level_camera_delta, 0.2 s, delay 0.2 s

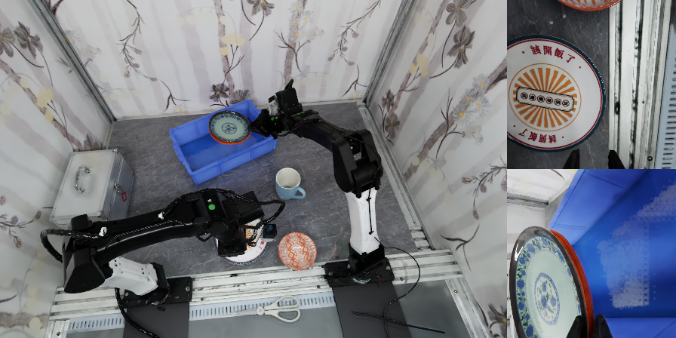R -24 758 690, -79 53 30, 57 82 4, 9. L -56 762 256, 19 98 1, 6 -1 -100, 21. Camera 913, -2 83 56, 100 2 0

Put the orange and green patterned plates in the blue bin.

R413488531503484507491 L500500500500500500499
